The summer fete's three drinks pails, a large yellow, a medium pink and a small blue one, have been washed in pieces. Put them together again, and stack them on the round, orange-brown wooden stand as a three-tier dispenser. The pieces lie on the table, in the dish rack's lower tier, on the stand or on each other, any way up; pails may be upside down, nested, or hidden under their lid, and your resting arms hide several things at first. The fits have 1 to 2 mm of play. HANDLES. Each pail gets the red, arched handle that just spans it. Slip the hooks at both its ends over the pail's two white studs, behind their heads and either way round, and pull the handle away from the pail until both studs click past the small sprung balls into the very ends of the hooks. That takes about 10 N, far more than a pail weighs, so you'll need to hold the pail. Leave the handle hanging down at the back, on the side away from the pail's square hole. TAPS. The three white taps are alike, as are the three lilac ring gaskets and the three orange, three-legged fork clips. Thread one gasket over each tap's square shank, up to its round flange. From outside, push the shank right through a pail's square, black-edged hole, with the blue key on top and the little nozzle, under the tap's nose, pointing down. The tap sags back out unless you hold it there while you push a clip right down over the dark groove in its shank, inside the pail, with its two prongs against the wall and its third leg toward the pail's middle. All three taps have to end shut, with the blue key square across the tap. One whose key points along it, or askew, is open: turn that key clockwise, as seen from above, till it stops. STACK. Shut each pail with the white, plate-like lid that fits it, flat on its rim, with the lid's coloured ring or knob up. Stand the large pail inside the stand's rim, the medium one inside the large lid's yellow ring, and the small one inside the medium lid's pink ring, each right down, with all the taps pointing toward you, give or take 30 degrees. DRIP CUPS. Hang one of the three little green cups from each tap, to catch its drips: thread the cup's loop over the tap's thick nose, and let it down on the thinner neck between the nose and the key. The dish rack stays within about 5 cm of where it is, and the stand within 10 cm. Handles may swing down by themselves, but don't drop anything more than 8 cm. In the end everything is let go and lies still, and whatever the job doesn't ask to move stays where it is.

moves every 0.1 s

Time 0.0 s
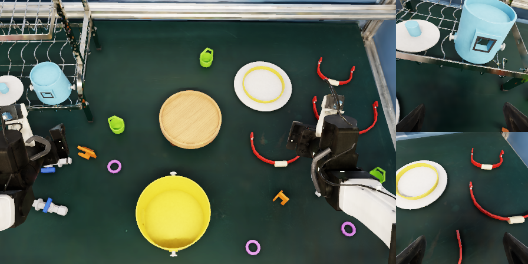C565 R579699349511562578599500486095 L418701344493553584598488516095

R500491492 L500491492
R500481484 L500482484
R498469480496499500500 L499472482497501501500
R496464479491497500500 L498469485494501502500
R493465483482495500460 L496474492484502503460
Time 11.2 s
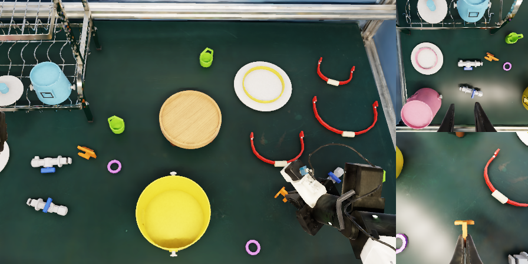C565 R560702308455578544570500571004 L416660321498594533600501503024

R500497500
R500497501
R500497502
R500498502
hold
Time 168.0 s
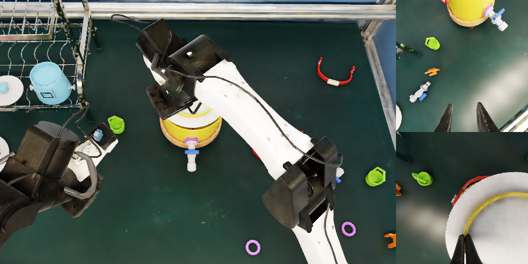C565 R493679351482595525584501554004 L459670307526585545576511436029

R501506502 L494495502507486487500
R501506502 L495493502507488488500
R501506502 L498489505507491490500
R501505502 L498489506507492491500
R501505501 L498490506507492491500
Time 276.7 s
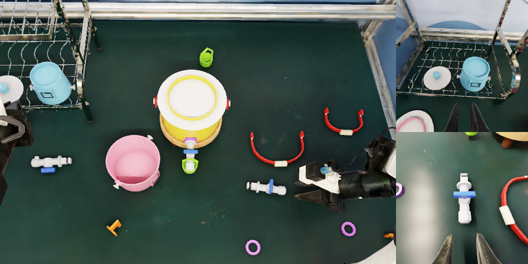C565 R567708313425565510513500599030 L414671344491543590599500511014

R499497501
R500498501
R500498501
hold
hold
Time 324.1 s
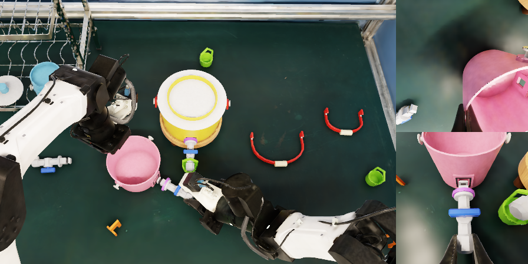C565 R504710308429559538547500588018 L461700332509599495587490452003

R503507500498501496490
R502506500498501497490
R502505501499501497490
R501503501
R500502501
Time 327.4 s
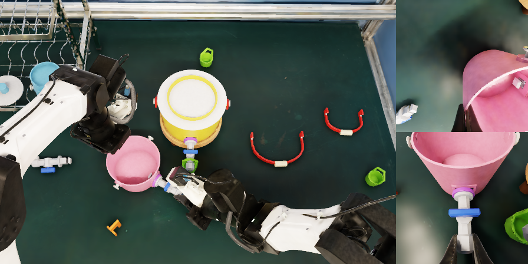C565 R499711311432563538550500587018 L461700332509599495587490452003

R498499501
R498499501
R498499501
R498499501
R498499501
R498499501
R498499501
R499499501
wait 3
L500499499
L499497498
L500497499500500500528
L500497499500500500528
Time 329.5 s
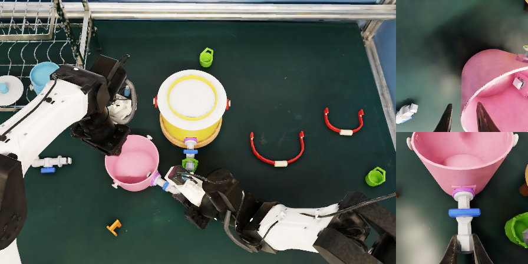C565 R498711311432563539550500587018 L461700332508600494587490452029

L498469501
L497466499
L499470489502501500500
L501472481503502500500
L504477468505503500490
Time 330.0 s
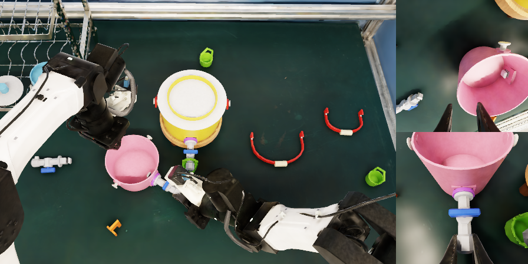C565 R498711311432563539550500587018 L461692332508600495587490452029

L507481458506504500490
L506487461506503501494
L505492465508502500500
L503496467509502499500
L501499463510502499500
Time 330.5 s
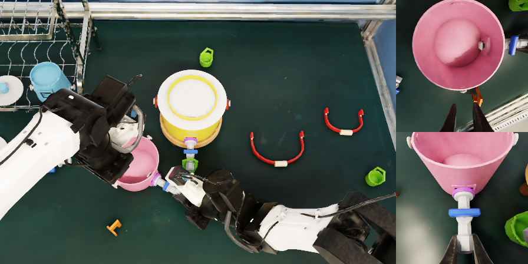C565 R498711311432562539550500587018 L465688312508600498582493443020

L501497477509500499500
L500499479510500498500
L499504477511500497500
L495508470510501498500
L498503477509501497500
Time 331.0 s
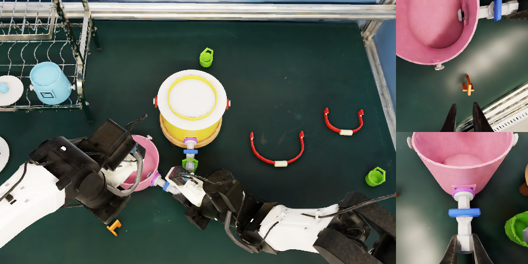C565 R498711311432562539550500587018 L465690297509599505578496438020

L499503487509499497500
L498506491508498497500
L496508491507498498500
L497506493507499497500
L499504496507499497500
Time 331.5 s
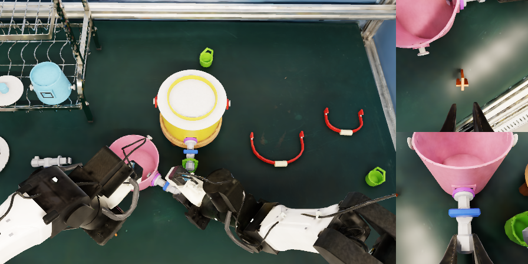C565 R498711311432562539550500587018 L465693290511599509577497436020

L499503499506499498500
L500504502506498498500
L500505504505498498500
L500507503505498498500
L501507504505498498500
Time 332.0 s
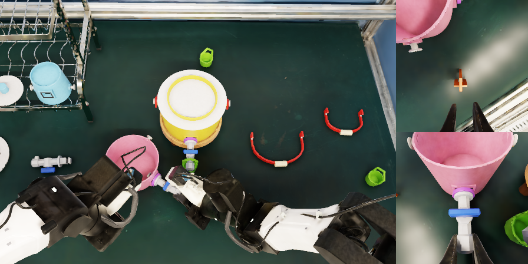C565 R498711311432562539550500587018 L464696289512599511576498436020

L501505504505498498500
L501502505505498498500
L501499506505498498500
L500499505504498499500
L499499505504498499500
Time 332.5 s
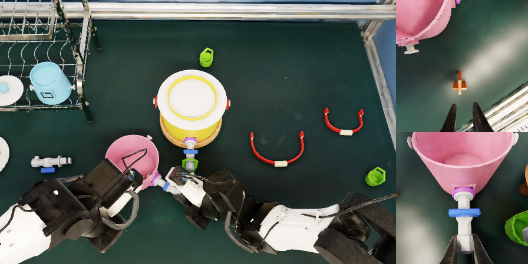C565 R498711311432563539550500587018 L465697289512599512577498436020

L499499504504498499500
L499499503503498499500
L500499502
L500499502
hold
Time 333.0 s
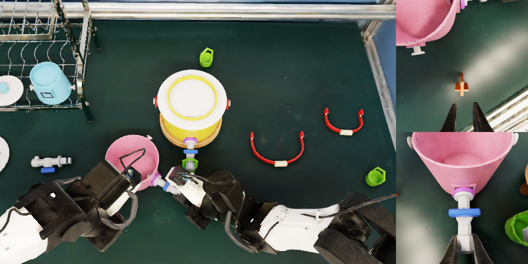C565 R498711311432563539550500587018 L465697290513598515578499437020

hold
hold
L500505501
L501509501501501500500
L502514502
L503516503
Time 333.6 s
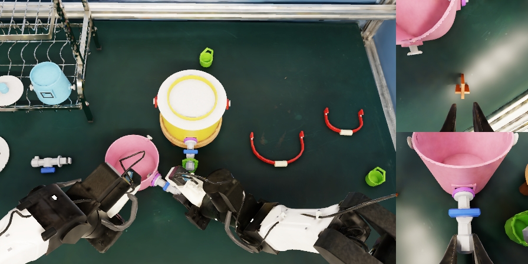C565 R498711311432563539550500587018 L464699290513598515578500437020

L504515505
L505515505
L504514504
L504513504
L503511503
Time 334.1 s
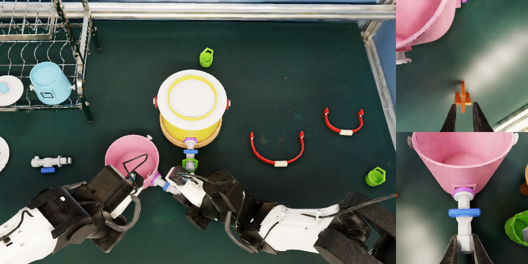C565 R498711311432563539550500587018 L465704291513598516578500437020

L503510503
L503510503
L503511503
L502509502
L501506501
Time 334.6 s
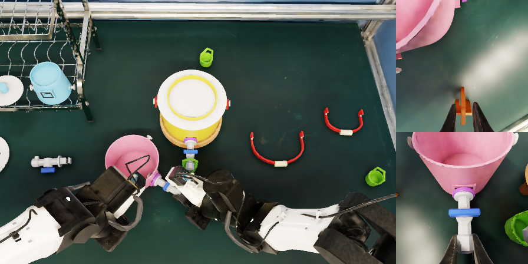C565 R498711311432563539550500587018 L466707292513598516578500437020

L501504501
L500503500
L500503500
L499503499
L499503499
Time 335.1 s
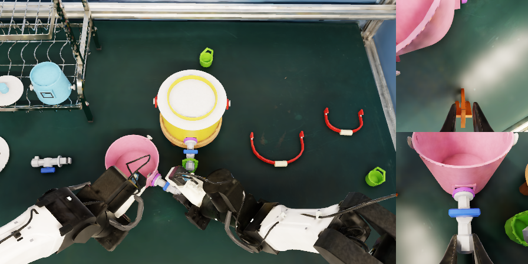C565 R498711311432563539550500587018 L466708292513598516578500437020

hold
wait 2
L500501500
L500502500
hold
hold
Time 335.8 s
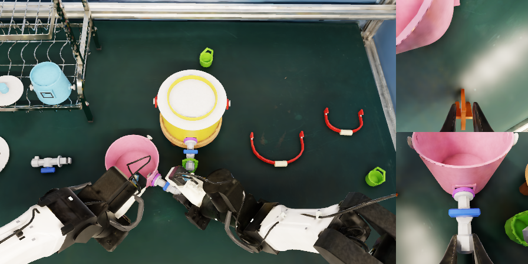C565 R498711311432563539550500587018 L466709292513598516577500437020

L501500500500501500480
L501500500500500500480
L501500500500500500494
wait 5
L500498500
L500495500
L500490500
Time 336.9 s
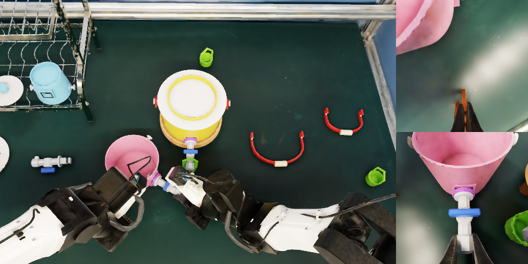C565 R498711311432563539550500587018 L466709292513598516577500436004

L500486499
L500477500
L501470500
L501474500
L500482499
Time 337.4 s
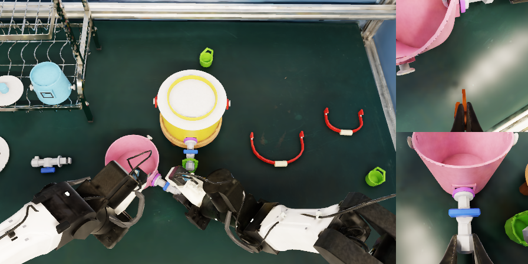C565 R498711311432563539550500587018 L467703293513598516577500436004

L498491497
L498493498
L500492499
L501492500
L501492501
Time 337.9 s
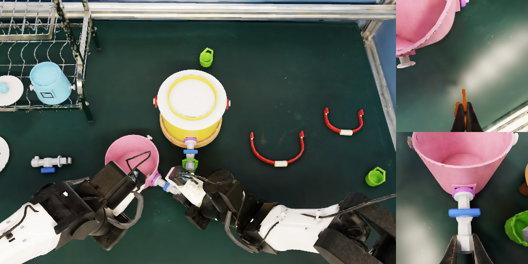C565 R498711311432563539550500587018 L466702292512598515577501436004

L502494502
L501497501
hold
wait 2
L498493499499495500496
L496486497498489500496
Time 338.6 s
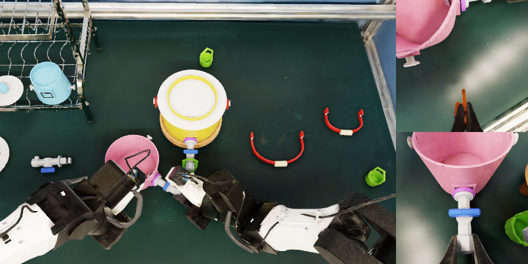C565 R498711311432563539550500587018 L466701292512598516577500437004

L495480499497481500496
L493479499496476501496
L493482501495473502496
L492485502495471503496
L492487505495470504496
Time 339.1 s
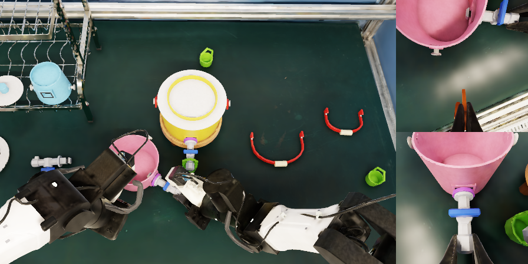C565 R498711311432563539550500587018 L467690293511598516592496461004

L493490506495470504496
L495491509495469504496
L496491510496469504496
L497492513496469505496
L497493515497469505496
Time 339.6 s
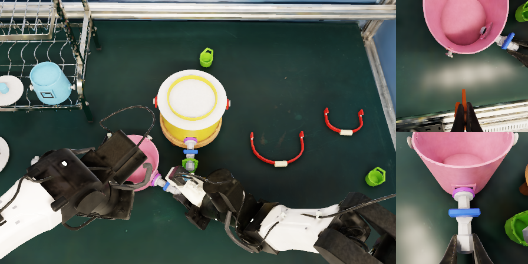C565 R498711311432563539550500587018 L469684298506599515600495493004

L498495517497468505496
L498497518497468505496
L499498519498468505496
L500500519498468505496
L500501520499468505496
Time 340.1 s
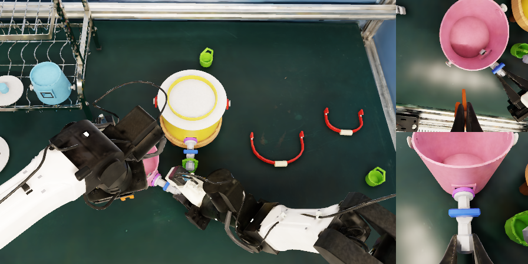C565 R498711311432563539550500587018 L472680305501599514597495525004

L499502520499468506496
L499504521499468506496
L499505521499468506496
L498507520500468506496
L498508520500469507496
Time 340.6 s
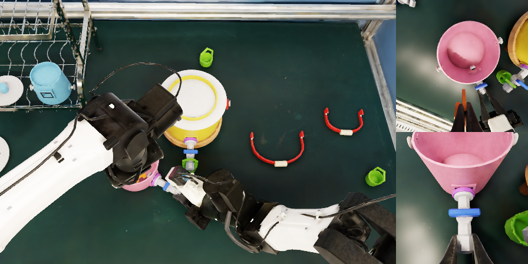C565 R498711311432563539550500587018 L476679314495599514582496557004

L497509519500469507496
L497509520500469507496
L494510516500472507496
L493510513500475507496
L490510507499482507496
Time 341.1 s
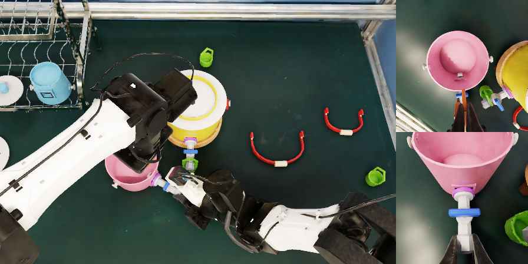C565 R498711311432563539550500587018 L480679322490599513559495580004

L489509503499488507496
L488516500498493507496
L489523500498495506496
L490530500498497506496
L490534500498497506496
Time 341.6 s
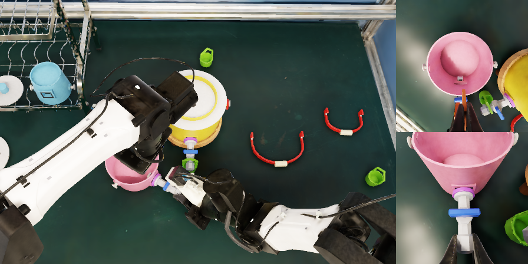C565 R498711311432563539550500587018 L479683322488599512553497585004

L492527502499498505496
L494524503500498505496
L494523502500498505496
L493524500499498505496
L493524499498498505496
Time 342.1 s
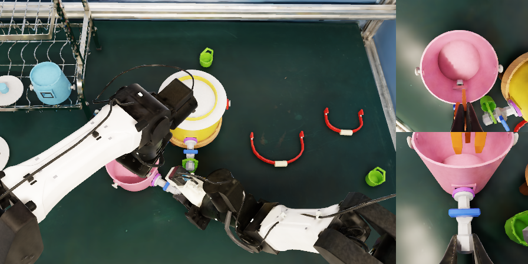C565 R498711311432563539550500587018 L479688323488598512552496585004

L494521499498498505496
L494521499498498505496
L493523498498499506496
L492524497498499506496
L492521498498499506496
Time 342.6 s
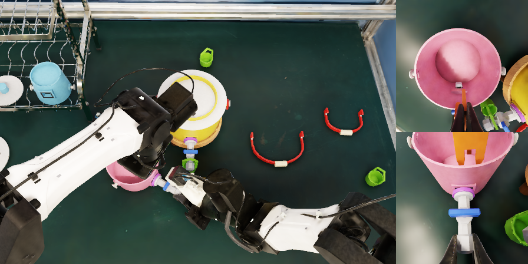C565 R498711311432563539550500587018 L479691323488598513552495586004

L492517498498499506496
L492515499498499506496
L492515498498499506496
L491515498498499506496
L491514497498499506496
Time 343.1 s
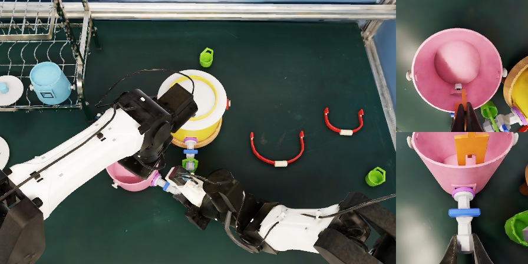C565 R498711311432563539550500587018 L479693323487598513552496586004

L492512497498499506496
L495507498498499504496
L497502499
L498500499
L498499498
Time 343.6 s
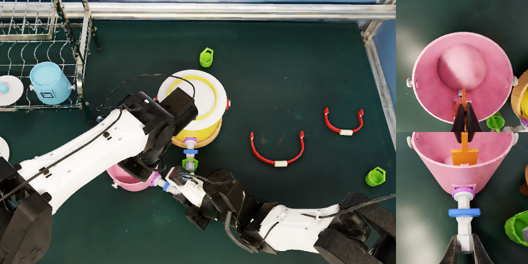C565 R498711311432563539550500587018 L478696323483598511551499586004

L499499499
L499499499
hold
hold
hold
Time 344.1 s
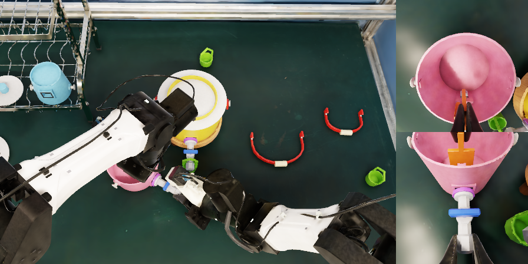C565 R498711311432563539550500587018 L477695323483598510551500586004

hold
L502499501
L502499501
L501501501
L500505501500502499496
L501508501500503499496
L501511501500504499496
L501510500500503499496
L503509500
L504507499
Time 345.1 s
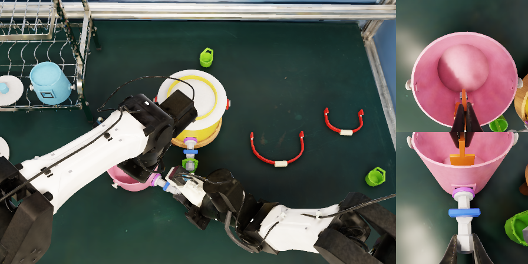C565 R498711311432563539550500587018 L477697323483598511552500586004

L504506499
L502506499
L501506498
L502506498
L501506498
L501504499
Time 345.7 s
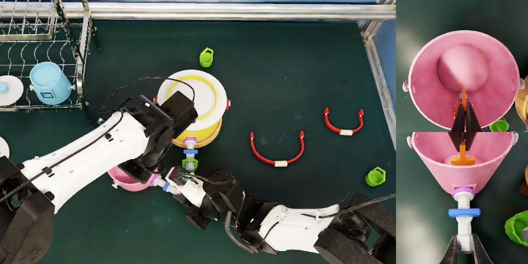C565 R498711311432563539550500587018 L478698323483598511552499585004

L501503499
L502501500
hold
hold
hold
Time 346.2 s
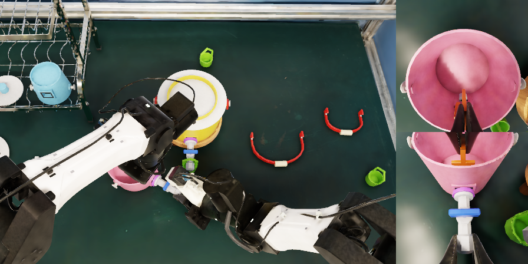C565 R498711311432563539550500587018 L478698323483598511553499585004

hold
L500501499499498500496
L500502498500496501496
L500504498500496501496
L500504498500496501496
L499507499500497501496
L499509500
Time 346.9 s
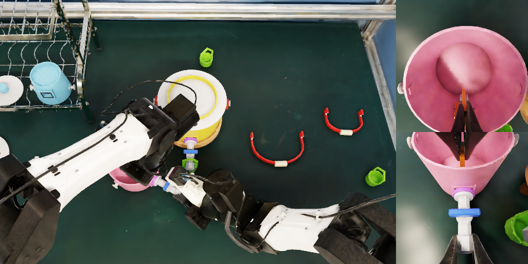C565 R498711311432563539550500587018 L478700322483598510552501586004

L499509500
L499509500
L499509500
L499510500
L499508500
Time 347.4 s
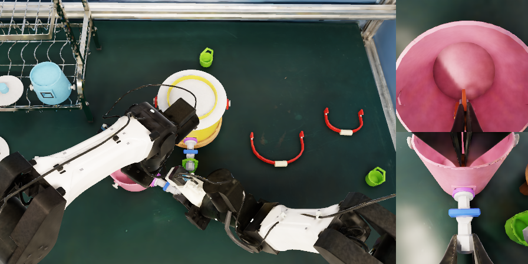C565 R498711311432563539550501587018 L478704322483598510552501586004

L499505500
L499502500
hold
hold
hold
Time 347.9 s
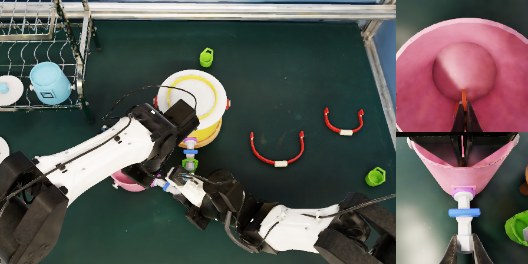C565 R498711311432563539550501587018 L478705322482598510551501586004

hold
hold
hold
hold
L500498500
L500496499500502500496
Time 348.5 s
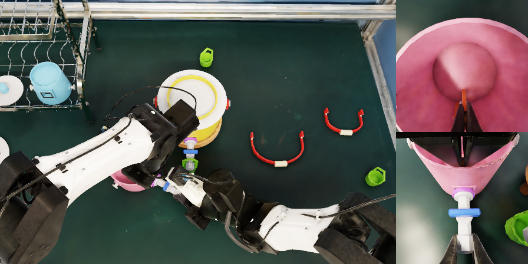C565 R498711311432563539550501587018 L478705322482598510550501587004

R500500500500500500514 L500496499500502500514
R500500500500500500514 L500496499500502500509
R500500500500500500511 L500496499500502500506
L500496499
L500496499
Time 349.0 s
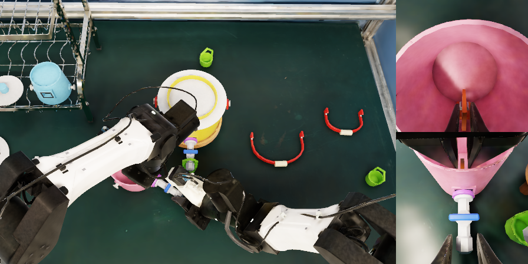C565 R498711311432563539550501587031 L478705322482598510550501586013

L500496500
L500497500
R506494497 L500488500
R511489493 L500480499
R520482487 L500469500
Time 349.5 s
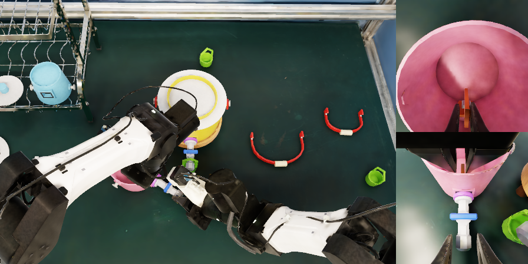C565 R499707310431561540550500587031 L478703322481598509551502586013

R527482482 L501460501
R523493485498500497500 L501467501
R515505489496499496500 L499479500
R509514491495499494500 L498490499
R508515492495499495500 L499495500
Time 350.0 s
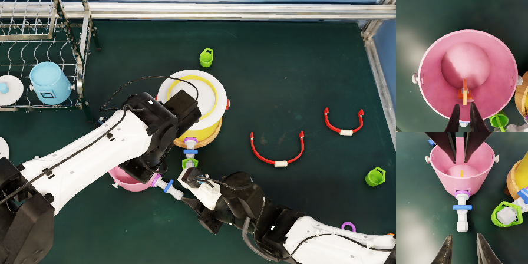C565 R504701308431559541551500586031 L478695321482598509552502586013

R506513494496499496500 L500495502
R505510495497499497500 L501495503
R504508496498499498500 L502495503
R503507497 L502496503
R502504498 L501497502
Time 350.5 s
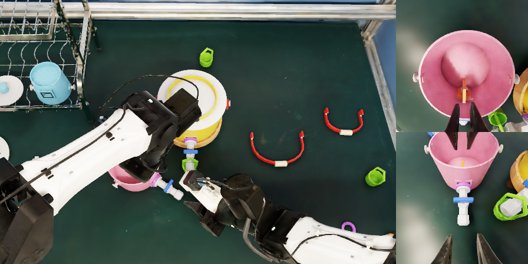C565 R505703306432562539550500587031 L479694322482598510552501586013

R500502499
hold
hold
hold
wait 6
R510498505501499495500
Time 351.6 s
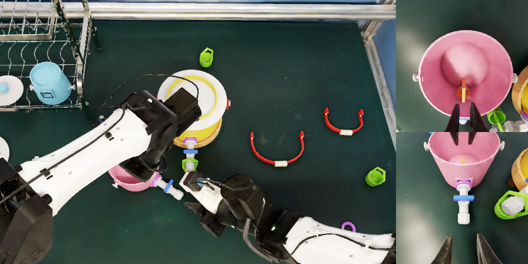C565 R505704306432563539550500587031 L479694322482598510552501586013

R521498509503498490500
R533498514503497484500
R537493517504494481500
R526492513503494485500
R528495511501491483500
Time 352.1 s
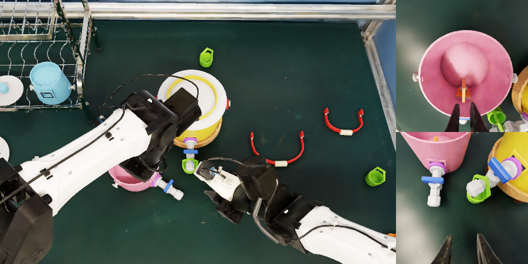C565 R517704313444572541548488587031 L479694322482598510552501586013

R532499509499489481500
R527497509499491485500
R528497509497489484500
R531499508495487482500
R528499507495489485500
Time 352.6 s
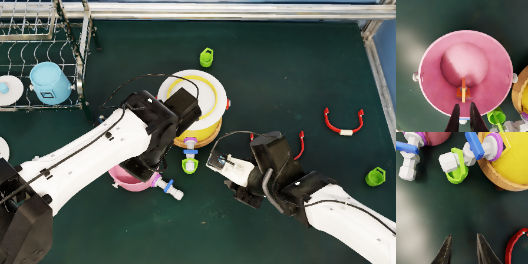C565 R528704319455581537538481590031 L479694322482598510552501586013

R531499507493488486500
R533501505491486486500
R530500506491487487500
R532499505490485489500
R534499503488483490500
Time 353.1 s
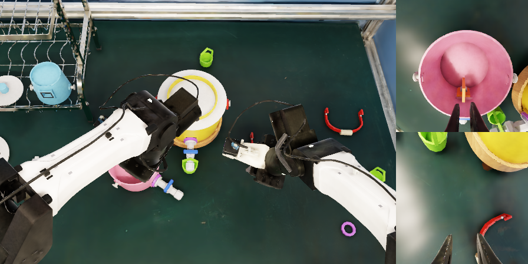C565 R542703328467591526524481595031 L479694322482598510552501586013

R534499503488484492500
R535498500487483494500
R532497494487483496500
R530497492486484497500
R522497490488486499500
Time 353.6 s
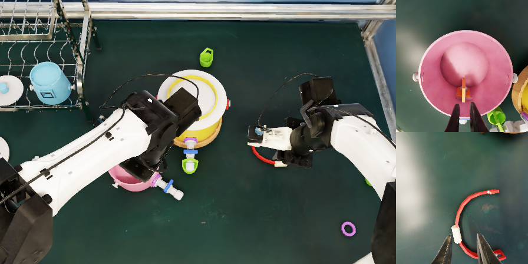C565 R556703334472595514510488599031 L479694322482598510552501586013

R517497488489487501500
R514497486490489502500
R513496487490491502500
R510496488491492502500
R507495489491493503500
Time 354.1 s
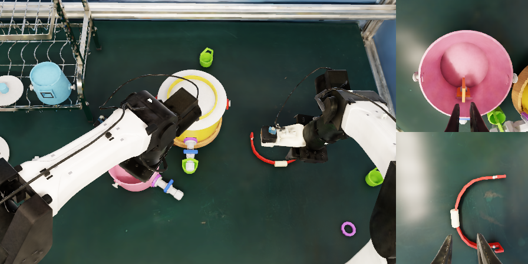C565 R563704335472596505498495600031 L479694322482598510552501586013

R504496488492495503500
R501498488493496503500
R499501488493497503500
R498504489493498503500
R498503489493499503500
